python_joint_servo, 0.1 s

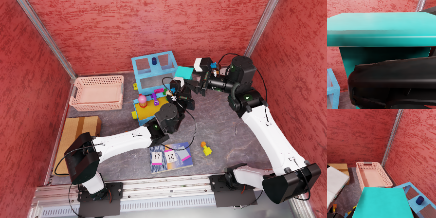R joints 15 71 73 -10 -50 -21, 310 -92 415, 44 89 -9, 87 -40 28, 43. L joints -63 99 71 37 -37 -8, 315 -108 354, 88 -44 14, -47 -86 23, 10. Camera -119 4 887, 53 -1 -85, -6 -100 -2
right.servo_j([0.256, 1.233, 1.283, -0.179, -0.870, -0.363])
right.gripper.move(0.043)
left.servo_j([-1.103, 1.729, 1.245, 0.654, -0.638, -0.138])
left.gripper.move(0.010)

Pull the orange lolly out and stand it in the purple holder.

right.gripper.move(0.035)
left.servo_j([-1.103, 1.729, 1.244, 0.655, -0.638, -0.138])
left.gripper.move(0.000)
